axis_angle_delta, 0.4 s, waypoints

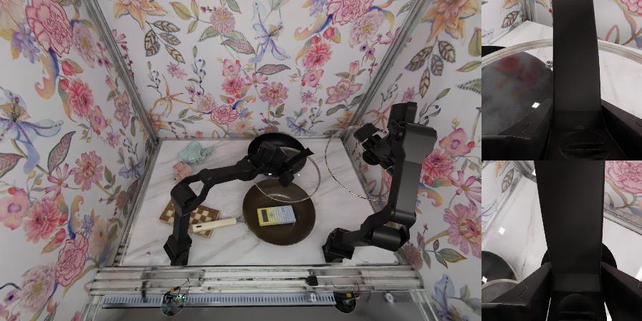R 235 -407 350, 49 -29 -82, -80 -53 -29, 28. L 323 -150 175, 37 -81 -46, -91 -42 2, 27. Camera -225 61 880, 64 -1 -77, -1 -100 -1

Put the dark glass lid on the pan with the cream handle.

right position: 0.0 -0.1 0.0; rotation: -0.76 0.06 -0.65 0.5; gripper: 0.0
left position: -10.9 2.8 -1.8; rotation: -0.04 -0.04 -1.00 9.5; gripper: 0.0
